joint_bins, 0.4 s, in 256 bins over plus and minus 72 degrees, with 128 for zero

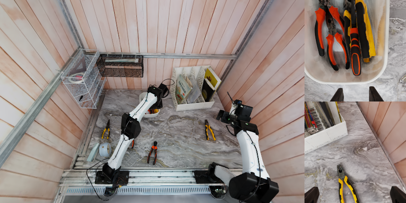R joints -19 62 58 -39 2 2, 303 -417 225, 68 -27 -68, -37 -93 0, 89. L joints -34 141 147 -84 -12 -37, 442 46 128, 28 7 -96, 9 -99 -5, 30. Camera -121 73 892, 63 -1 -78, -1 -100 1

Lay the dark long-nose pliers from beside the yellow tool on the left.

128 128 128 128 128 128 255 128 129 130 127 128 128 91
